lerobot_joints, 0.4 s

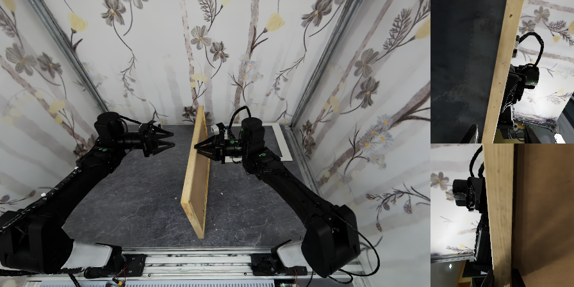R joints 23 85 67 8 -66 85, 298 -9 342, 2 100 -7, -6 -7 -100, 13. L joints -8 85 68 8 76 -95, 333 92 347, 8 -99 -6, 23 -4 97, 39. Camera -60 -60 803, 64 -1 -77, -1 -100 1
{"right_j1.pos": 22.7, "right_j2.pos": 84.5, "right_j3.pos": 67.5, "right_j4.pos": 8.4, "right_j5.pos": -65.5, "right_j6.pos": 85.3, "right_grip.pos": 14, "left_j1.pos": -7.6, "left_j2.pos": 84.7, "left_j3.pos": 67.9, "left_j4.pos": 8.1, "left_j5.pos": 76.5, "left_j6.pos": -95.4, "left_grip.pos": 42}

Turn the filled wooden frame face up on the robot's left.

{"right_j1.pos": 22.9, "right_j2.pos": 83.0, "right_j3.pos": 65.1, "right_j4.pos": 17.9, "right_j5.pos": -66.7, "right_j6.pos": 90.8, "right_grip.pos": 0, "left_j1.pos": -11.5, "left_j2.pos": 88.8, "left_j3.pos": 68.3, "left_j4.pos": 22.3, "left_j5.pos": 75.4, "left_j6.pos": -96.1, "left_grip.pos": 43}
